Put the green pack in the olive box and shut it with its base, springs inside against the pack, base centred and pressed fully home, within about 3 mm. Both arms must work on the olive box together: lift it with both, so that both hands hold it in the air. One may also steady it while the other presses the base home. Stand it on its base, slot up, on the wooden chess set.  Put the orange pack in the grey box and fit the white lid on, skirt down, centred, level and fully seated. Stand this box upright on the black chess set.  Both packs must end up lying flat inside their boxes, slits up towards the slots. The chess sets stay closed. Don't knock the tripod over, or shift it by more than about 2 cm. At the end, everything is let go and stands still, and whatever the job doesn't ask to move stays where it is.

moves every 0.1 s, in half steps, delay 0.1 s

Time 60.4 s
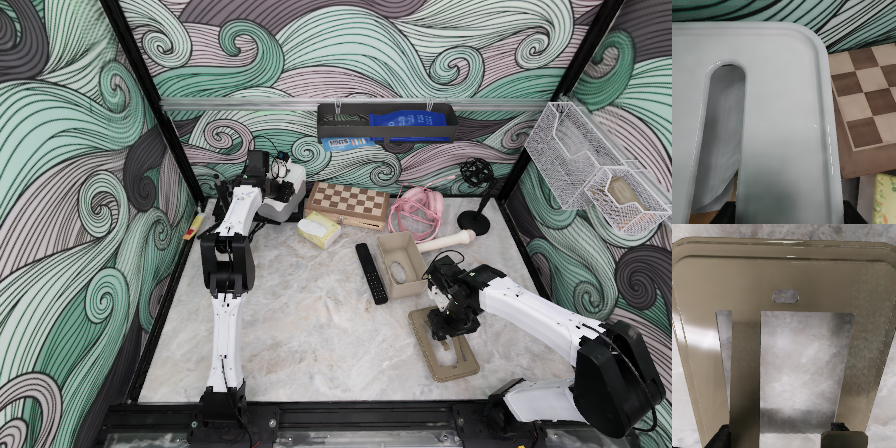C549 R572702332501600493597501524052 L458682448532569565590500457051

R475474503503508501500 L506518494495504498490
R477478502502508499500 L502510495
R477478502500508500490 L501504497
R478478504503508501490
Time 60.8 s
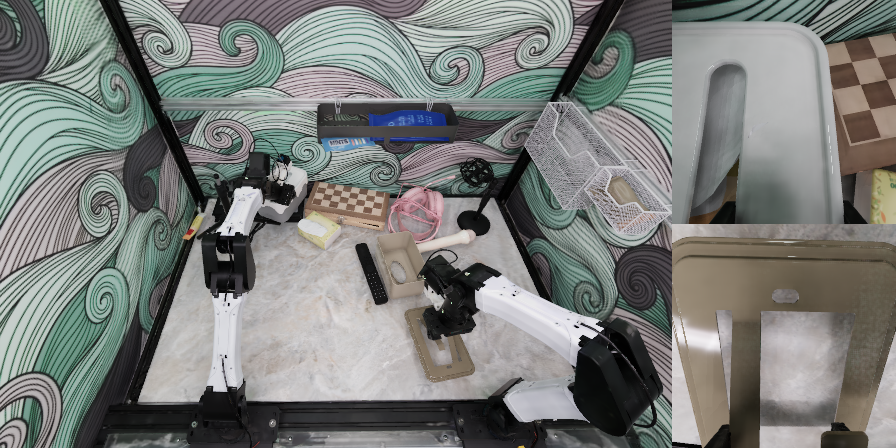C549 R569701331500600493598501521052 L459685448534570563589497455051

R482478504503506501504
R485480501
R490482502
R492482501503502501490
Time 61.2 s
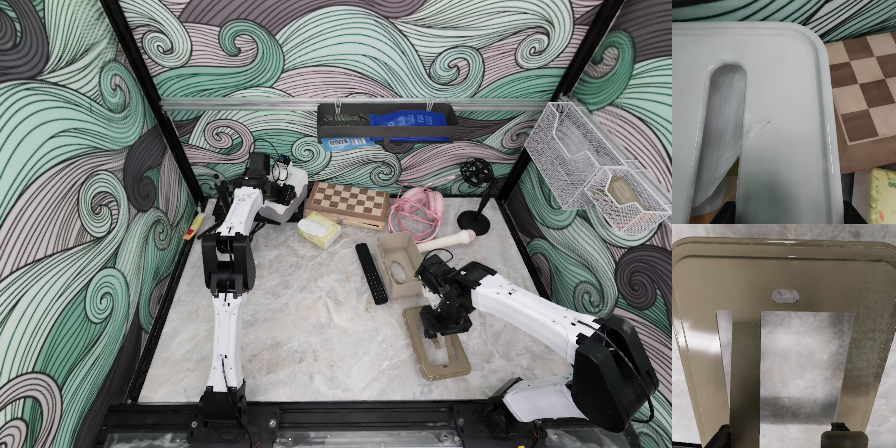C549 R567700331500600493598501518052 L459685448534570563589497455051

R492482503
R492484503503500501504
R494486502
R498490501
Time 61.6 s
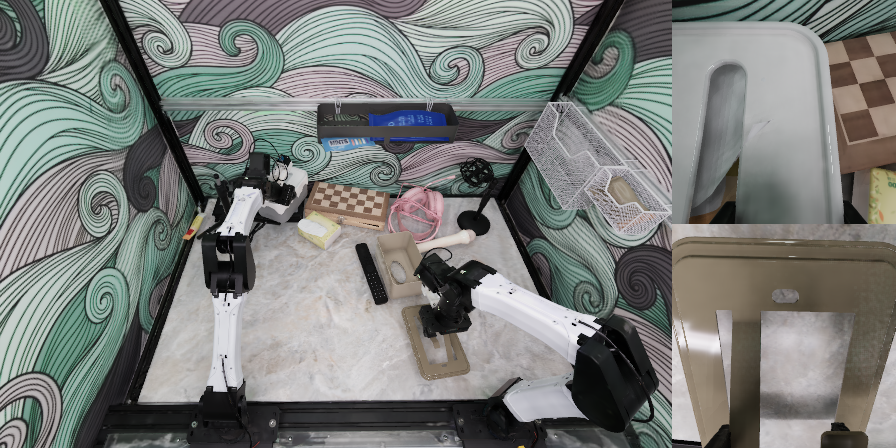C549 R567699332500600494598501518052 L459685448534570563589497455051

R499494498500500500490
R500496500
R500496500500500500504
R469498503500506500500
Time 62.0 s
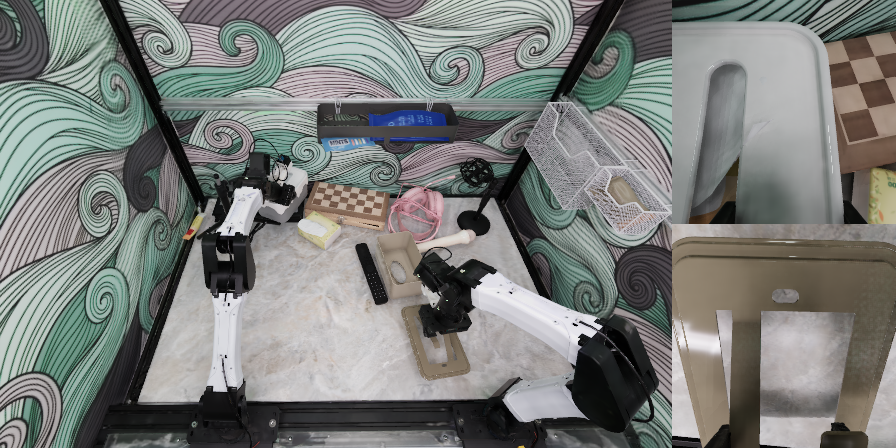C549 R567699331500600494598501518052 L459685448534570563589497455051

R439498503501512502490
R415502505501518502490
R440508505500518500504
R439510509500524500500
